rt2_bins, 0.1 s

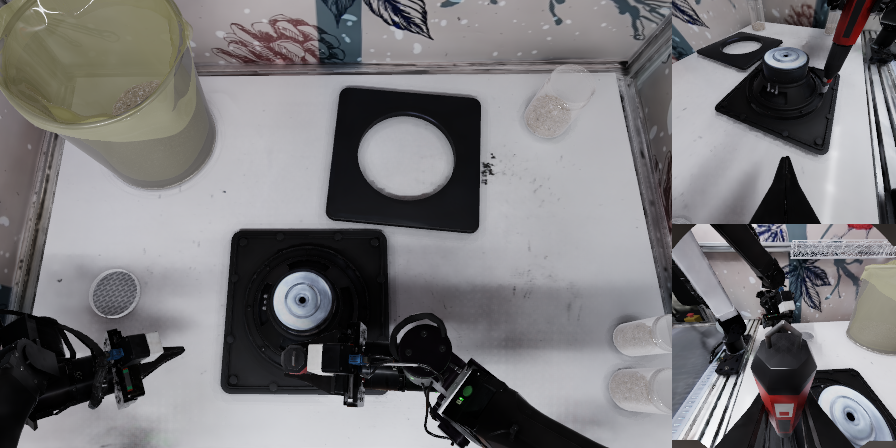R 174 63 182, 5 98 -17, 100 -5 -2, 32. L 190 253 98, 32 -80 -51, -93 -38 1, 0. Camera 147 2 848, 31 1 -95, 0 -100 -1

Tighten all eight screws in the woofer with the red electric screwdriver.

0 128 128 128 128 128 128 255 128 128 128 128 128 128 255
